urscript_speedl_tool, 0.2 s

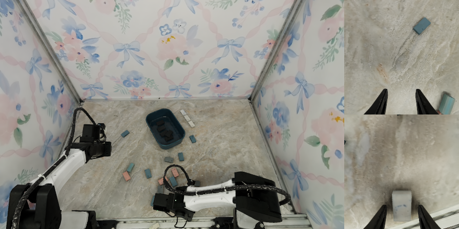R 47 890 188, 7 99 16, 91 0 -41, 45. L -325 805 437, -1 87 50, 100 1 1, 37. Camera 907, 0 78 63, 100 0 0

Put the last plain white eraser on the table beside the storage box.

speedl(in_tool([0.003, 0.002, -0.002, 0.00, 0.00, 0.00]), a=5) # right
rq_move(126) # right
speedl(in_tool([0.000, 0.000, 0.000, 0.00, 0.00, 0.00]), a=5) # left
rq_move(151) # left
